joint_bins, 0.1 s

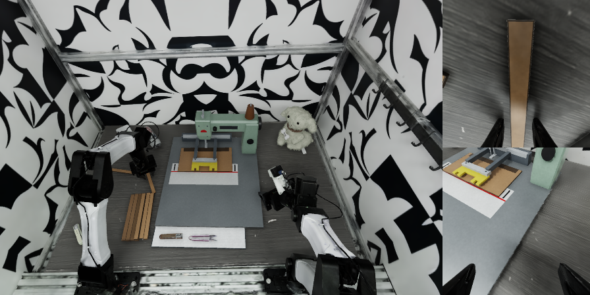R joints -8 61 22 -2 -29 -22, 295 -261 105, 71 39 -59, 48 -88 0, 89. L joints -5 130 99 -57 0 -31, 429 258 13, 0 0 -100, 42 -91 0, 28. Camera -132 -77 875, 64 0 -77, -2 -100 -2

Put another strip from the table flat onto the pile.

128 128 128 128 128 128 255 128 127 127 130 128 128 59
